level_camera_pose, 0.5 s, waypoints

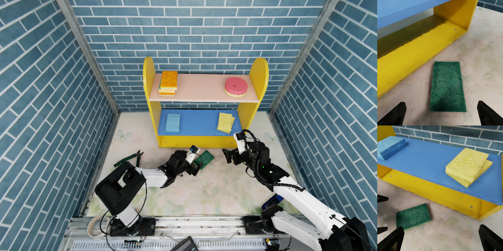R 219 694 431, -36 47 80, 91 0 41, 93. L 41 807 426, 62 49 61, 70 0 -71, 90. Camera 894, 0 77 63, 100 0 0
R555674358464547580591500541093 L510702356562549561570500429090

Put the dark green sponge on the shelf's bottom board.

R555673358463547580591500542093 L512706355563550560569500428090
